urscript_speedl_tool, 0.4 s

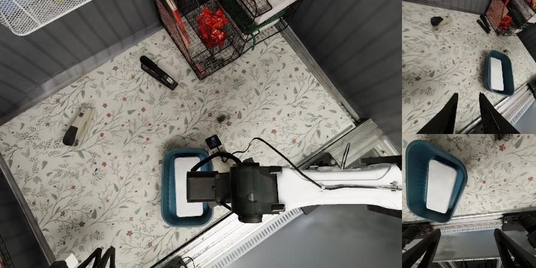R 70 583 -33, -1 100 0, 91 1 42, 88. L -243 585 -212, 8 66 75, 93 -32 19, 35. Camera 774, 0 99 16, 100 0 0

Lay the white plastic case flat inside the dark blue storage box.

halt
